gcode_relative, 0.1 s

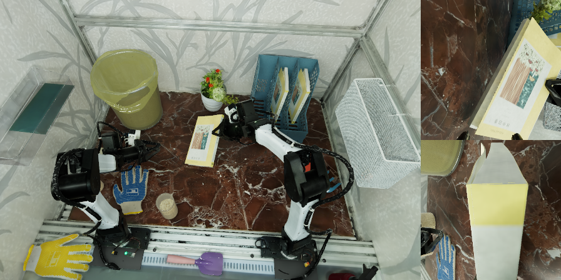R 403 -19 136, 25 72 -65, 13 -69 -72, 17. L 344 226 87, 49 -81 -31, 15 -27 95, 28. Camera -143 -29 938, 54 3 -84, 6 -100 0

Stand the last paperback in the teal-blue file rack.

T1 G91 G1 X0.0 Y-8.2 Z9.4 A-0.9 B-2.7 C-1.5 S0.0
T2 G91 G1 X-0.2 Y1.6 Z1.4 A0.0 B0.0 C0.0 S28.3
